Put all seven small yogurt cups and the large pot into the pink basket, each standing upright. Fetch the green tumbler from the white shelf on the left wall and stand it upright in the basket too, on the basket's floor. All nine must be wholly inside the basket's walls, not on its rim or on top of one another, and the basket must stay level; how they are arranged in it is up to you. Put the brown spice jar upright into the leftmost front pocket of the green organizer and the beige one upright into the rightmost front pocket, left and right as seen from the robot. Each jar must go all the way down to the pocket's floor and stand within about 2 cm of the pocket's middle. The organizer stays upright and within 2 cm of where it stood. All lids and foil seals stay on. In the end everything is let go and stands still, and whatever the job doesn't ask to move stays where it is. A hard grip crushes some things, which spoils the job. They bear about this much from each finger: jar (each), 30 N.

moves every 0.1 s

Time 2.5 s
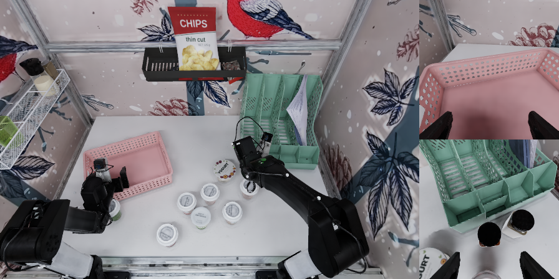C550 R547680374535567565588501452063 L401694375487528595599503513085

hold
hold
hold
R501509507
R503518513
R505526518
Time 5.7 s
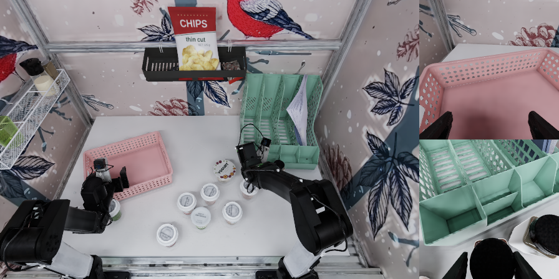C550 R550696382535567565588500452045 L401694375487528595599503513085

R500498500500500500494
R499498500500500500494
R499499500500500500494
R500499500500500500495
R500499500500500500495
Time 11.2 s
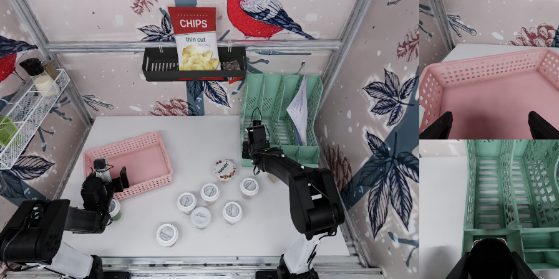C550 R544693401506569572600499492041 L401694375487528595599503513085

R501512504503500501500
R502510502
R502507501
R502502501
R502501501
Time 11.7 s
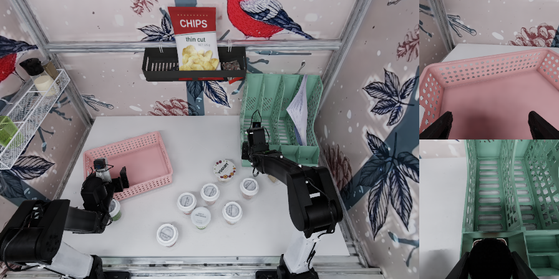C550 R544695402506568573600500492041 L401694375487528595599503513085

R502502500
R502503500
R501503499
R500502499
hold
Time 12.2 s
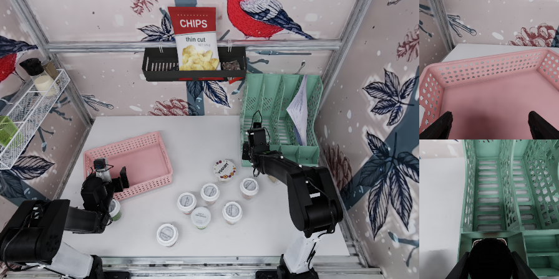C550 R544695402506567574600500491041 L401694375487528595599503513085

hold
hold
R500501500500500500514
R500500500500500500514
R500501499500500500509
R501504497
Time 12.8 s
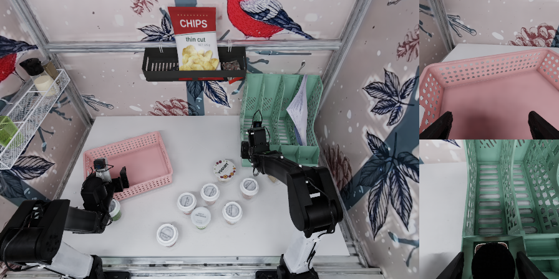C550 R544694403505566575600501492054 L401694375487528595599503513085

R501505496
R501505496
R501494496
R501483496
R502468495
R502450497
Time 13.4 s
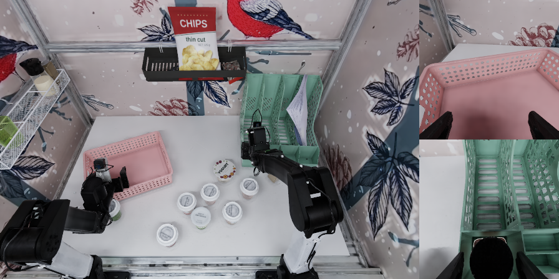C550 R544693401506569572600500492054 L401694375487528595599503513085

R510451487502500500508
R518462475502500500508
R532481455500499500505
R541495441
R542499438497497500500
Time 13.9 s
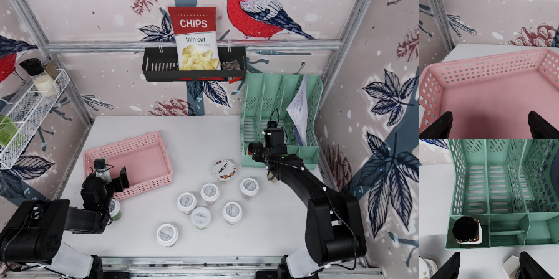C550 R556682388507567574599500490062 L401694375487528595599503513085

R537494442499496500500
R525492456500495500500
R516496465499495500500
R504500481499495500500
R499503489498495500500
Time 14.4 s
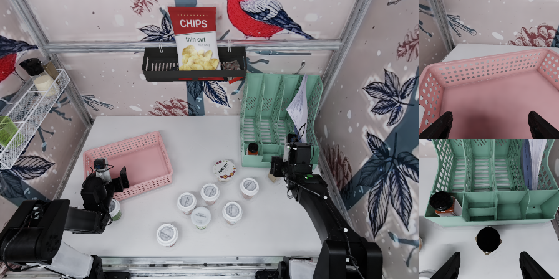C550 R567680373508566575599500490062 L401694375487528595599503513085

R496502494498496501500
R497500496
R497499497
R498499497
R498498498
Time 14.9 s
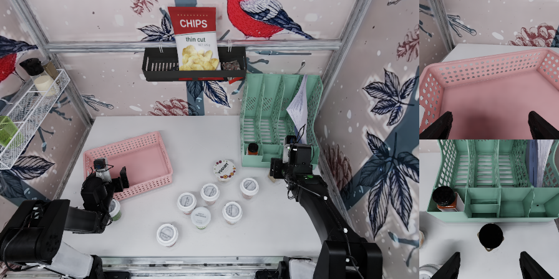C550 R566681372505567574600500493062 L401694375487528595599503513085

R499497498
R500497499
R500498500
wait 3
R502508507
R503517513
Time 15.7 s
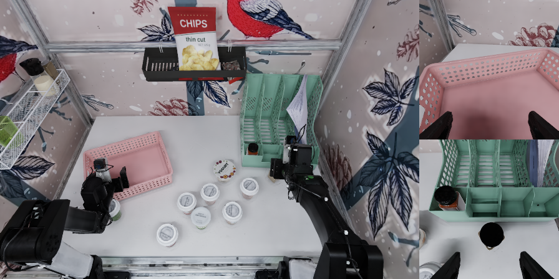C550 R566681372504567574600501493062 L401694375487528595599503513085

R504525519
R503532521
R502528518
R501522516503500499500
R501518515504500499500
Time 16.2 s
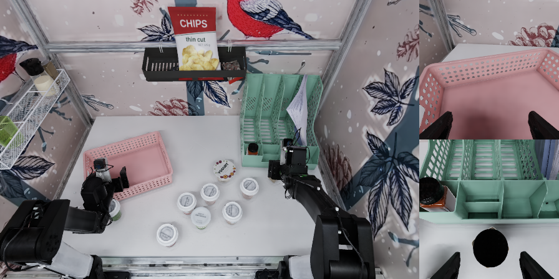C550 R567691377505569572600501493062 L401694375487528595599503513085

R501518514504500499500
R501513510
R501508507
R501503505
R501503504
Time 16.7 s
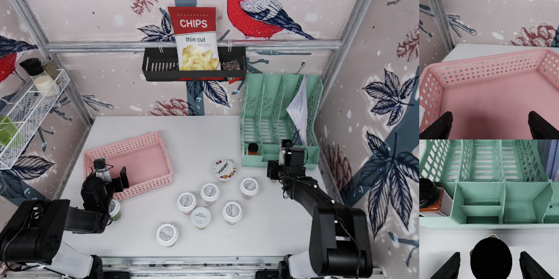C550 R567694380505567574600500493062 L401694375487528595599503513085

R500505502
R500506502
R500506501
R500504500
hold
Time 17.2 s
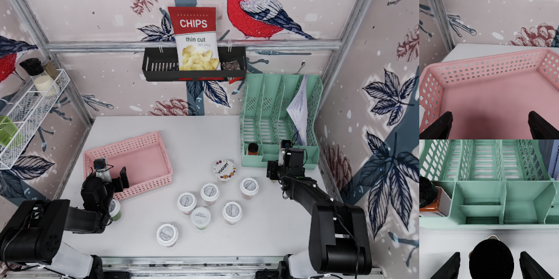C550 R567696380505567574600500493062 L401694375487528595599503513085

hold
hold
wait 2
R500500500500500500495
R500500500500500500495
R500500500500500500494
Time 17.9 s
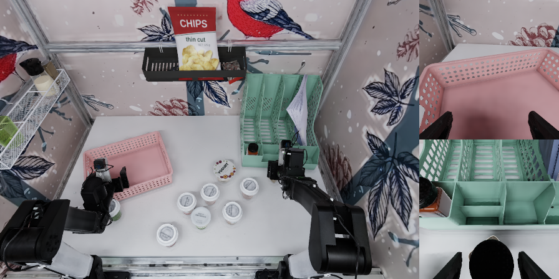C550 R567695380505567574600500493058 L401694375487528595599503513085

R500500500500500500494
R500500500500500500494
R500500500500500500494
R500500500500500500494
R500500500500500500494
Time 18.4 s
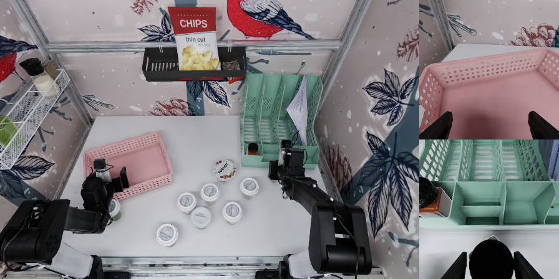C550 R567695380505567574600500493047 L401694375487528595599503513085

R500500500500500500494
R500500500500500500494
R500500500499500500494
R500501500499500500494
R500501500499500500495
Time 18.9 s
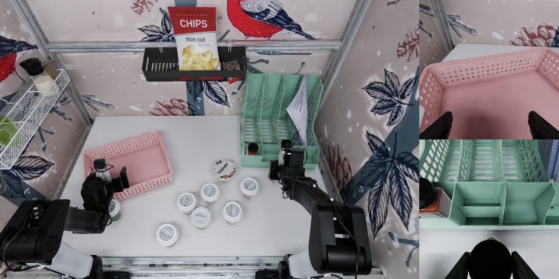C550 R567695380505567574600500493042 L401694375487528595599503513085

R500501500499500500495
R500501500499500500507
hold
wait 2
R500491500
R500481499
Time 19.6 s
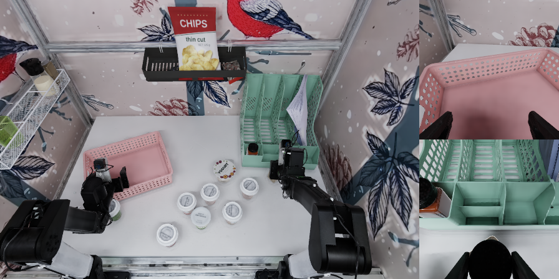C550 R567695380505568573600500493042 L401694375487528595599503513085

R500462499
R500443500
R506422505505500500500
R511410509508500500500
R517423509507501500500
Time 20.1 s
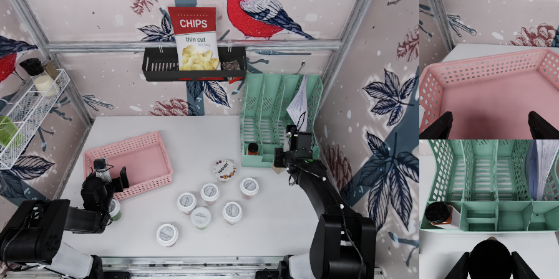C550 R569679382505570571600500493042 L401694375487528595599503513085

R521442506504502500500
R527461507502511500500
R531470512502519501500
R547478523503530501500
R563482529504539501500
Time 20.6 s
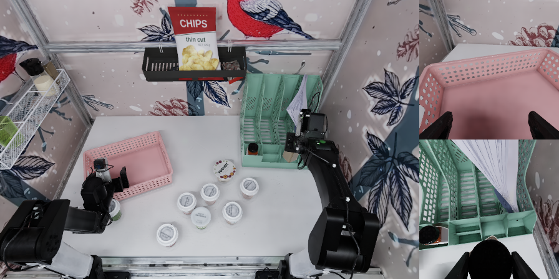C550 R578666386514571569598499480042 L401694375487528595599503513085

R571485530506540500500
R570486527507539499500
R556490520508531498500
R544493516508525498500
R527489509508517498500
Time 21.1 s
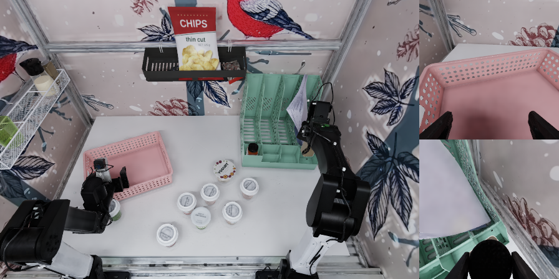C550 R600671396541573555582497443042 L401694375487528595599503513085

R518483507509511498500
R512476506510507497500
R510474506510506497500
R510474506510505497500
R509474506510505497500
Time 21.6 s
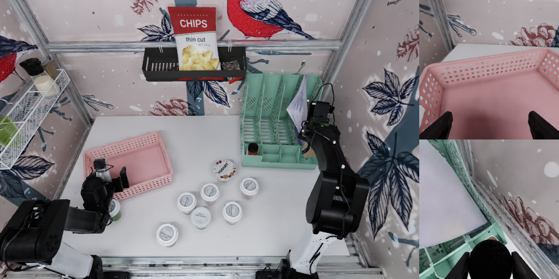C550 R602672396544572553579497438042 L401694375487528595599503513085

R508476506509504498500
R506480504508503498500
R504485502506501499500
R501490500503500499500
R500493499
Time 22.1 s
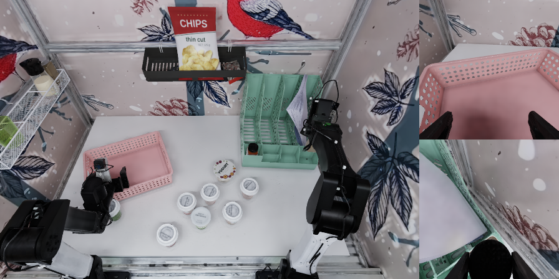C550 R605668398547568556577500436042 L401694375487528595599503513085

R498496499
R499498499
hold
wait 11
R499508500
R500515501
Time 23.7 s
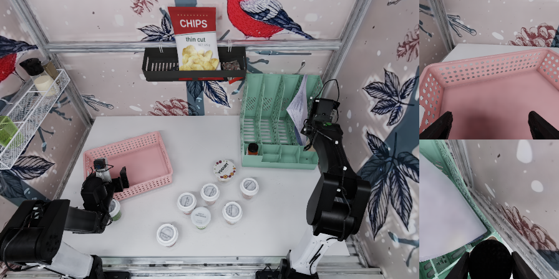C550 R605666398547567557577500436042 L401694375487528595599503513085

R500526501
R500535501
R500547501
R501552503
R501551505
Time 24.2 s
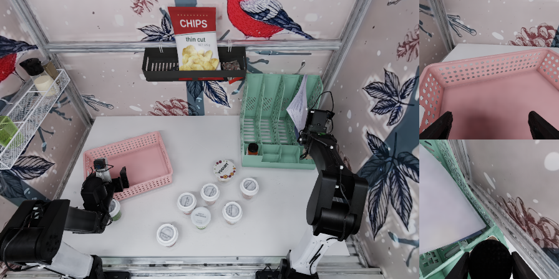C550 R604679396547568556577499436042 L401694375487528595599503513085

R502550506
R502543508
R502540506
R501536504
R500534502
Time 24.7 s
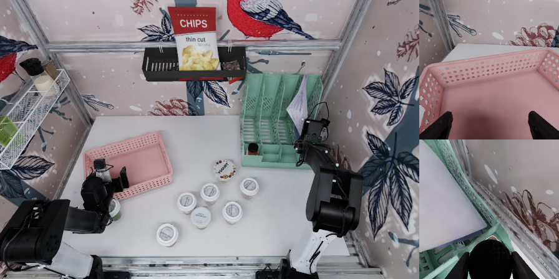C550 R604687398547566558577501436042 L401694375487528595599503513085

R500530501
R500527500
R500525500
R500524499
R499522498497500501500
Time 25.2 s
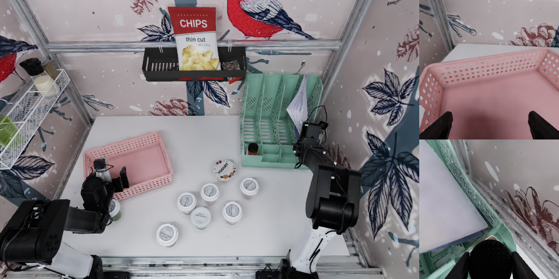C550 R604693398547566558577501436042 L401694375487528595599503513085

R499515497
R500504499
hold
hold
hold
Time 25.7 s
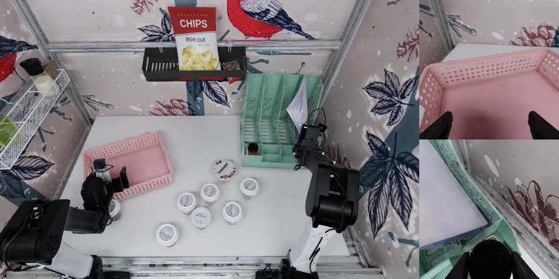C550 R604694398547567558577501436042 L401694375487528595599503513085

R500501499499500500514
R500501499499500500513
R500502499499500501508
R500503498
R499503498
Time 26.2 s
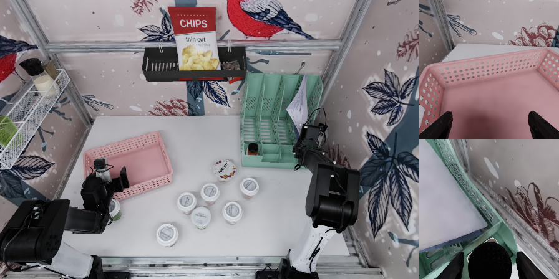C550 R605694398548566558577501436055 L401694375487528595599503513085

R498503498
R498494498
R498483498
R499467498
R499452498
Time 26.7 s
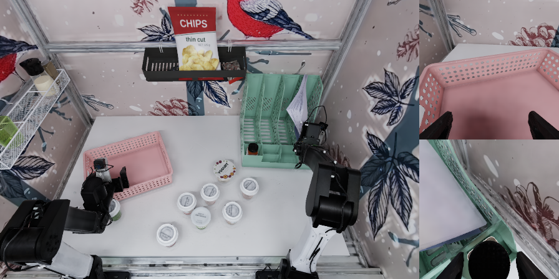C550 R605692398547568556577500436055 L401694375487528595599503513085

R498453484502498500530
R497458470502495499530
R496469449500490499516
R495480434498487499500
R493485432498484500500
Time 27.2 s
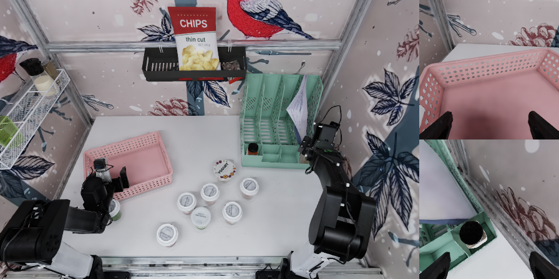C550 R605678382543567561581501441084 L401694375487528595599503513085

R492484437499483499500
R490487453499484499500
R488492465498486500500
R488499481498489501500
R489504490497492501500
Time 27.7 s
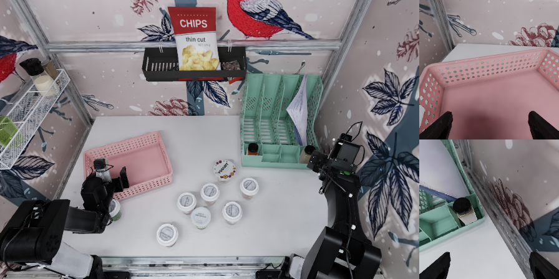C550 R605673366536566566587501451084 L401694375487528595599503513085

R491505495498495501500
R493503496499496500500
R495502496
R495501496
R497498497
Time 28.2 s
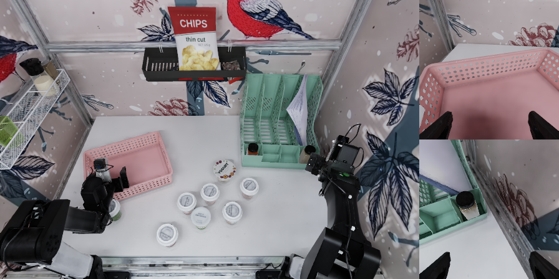C550 R604675366534567566589500454084 L401694375487528595599503513085

R498497498
hold
hold
hold
hold
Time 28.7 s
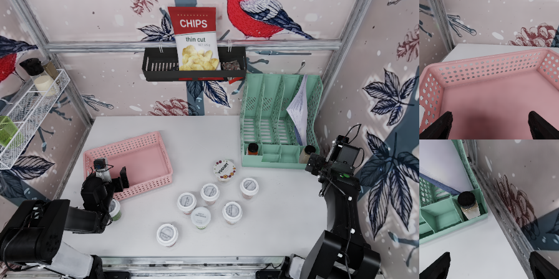C550 R603674365533567567589500455084 L401694375487528595599503513085

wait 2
L498494499
L496488498500499500500
L492476496500498500500
L488465495500496499500
L484456494498495499500
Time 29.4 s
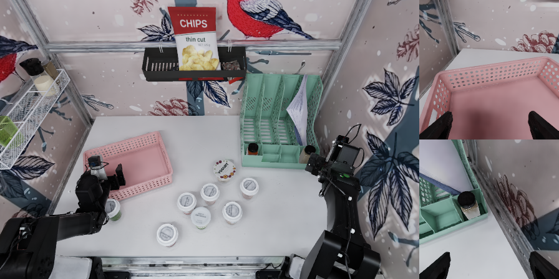C550 R603674365533567567589500455084 L399684374484525595599503516085

L482454492496495499500
L480454489493494498500
L479457486490494497500
L478453484488494497500
L477448482488494496500
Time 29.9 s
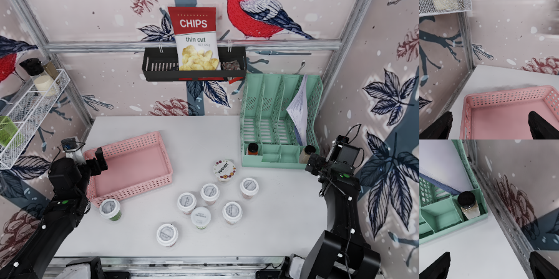C550 R603674365533567567589500455084 L389657372475523594597502526085

L477443480488494496500
L477442479488494496500
L477443478489494495500
L476445478489494495500
L473452480488493494500
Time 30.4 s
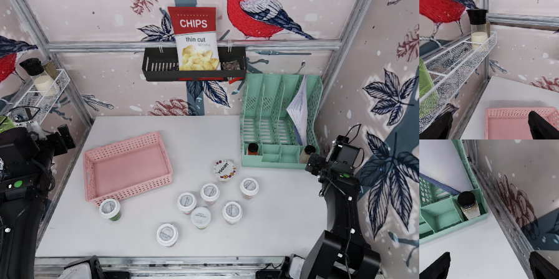C550 R603674365533567567589500455084 L377624366464526590593501537085

L471456482487493494500
L465464483488485494500
L460469483490478494500
L457488484492471494500
L451500483493464494500
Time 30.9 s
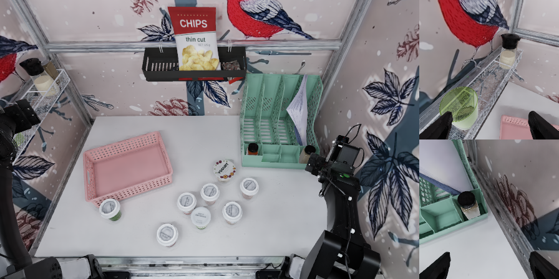C550 R603674365533567567589500455084 L362605363446533578582500557085

L456512484494466495500
L462512486496470497500
L476508487499480499500
L487501489500487500500
L494497491501493500500
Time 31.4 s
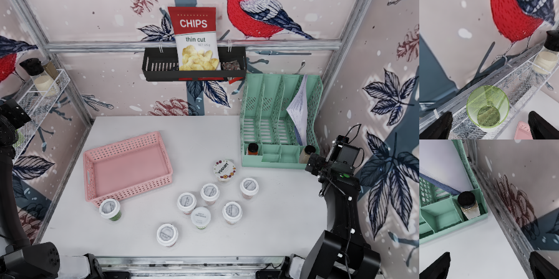C550 R603674365533567567589500455084 L351609360429539559565501576085

L497497494501495500500
L498497495501497500500
L498498496
L499498497
L500498498
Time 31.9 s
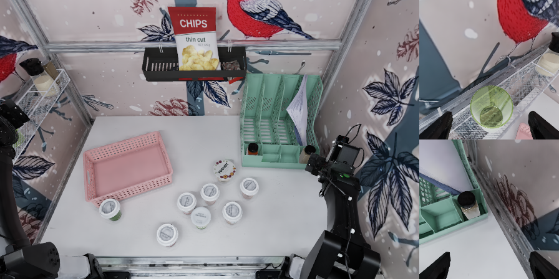C550 R603674365533567567589500455084 L350609359427538557562501579085

L500498499
L500498499
hold
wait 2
L496505506
L491511512
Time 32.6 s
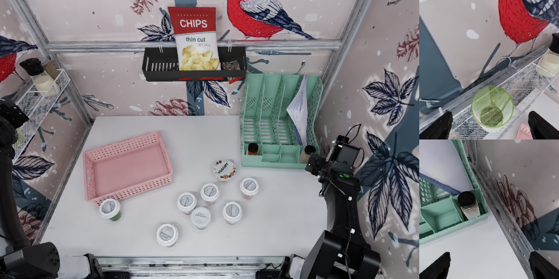C550 R603674365533567567589500455084 L350608359427538557561501579085

L486517518
L482525524
L483527522
L486525519
L489520514
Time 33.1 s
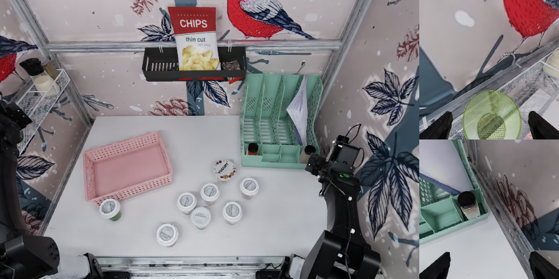C550 R603674365533567567589500455084 L345617363426539555560501580085

L490517512
L493512510
L496506508
L498502506
L498503505
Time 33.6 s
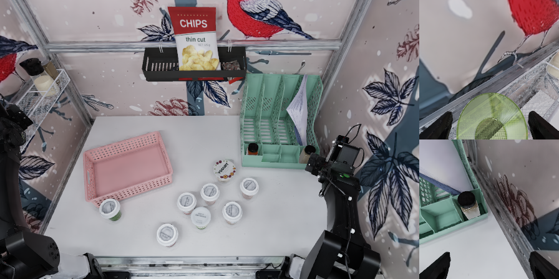C550 R603674365533567567589500455084 L343619365426538556560500580085

L498504505
L498505504
L499505504
L500503503
L500502502
